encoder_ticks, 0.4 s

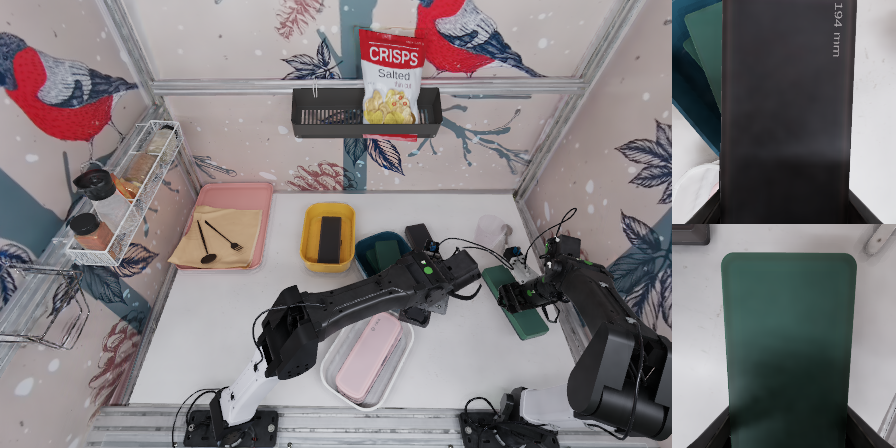R joints -20 81 54 -48 -9 -34, 277 -378 95, 28 6 -96, 25 -97 1, 68. L joints -66 126 120 -65 -21 -44, 260 -122 158, 44 -13 -89, -31 -95 -2, 69. Camera -120 63 881, 64 2 -77, 1 -100 -1
1818,2971,2663,1500,1950,1664,68,1301,3477,3409,1308,1814,1551,69

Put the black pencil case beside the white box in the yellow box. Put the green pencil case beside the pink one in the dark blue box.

2135,3034,2830,1434,2039,1956,62,1501,3398,3280,1413,1875,1675,62
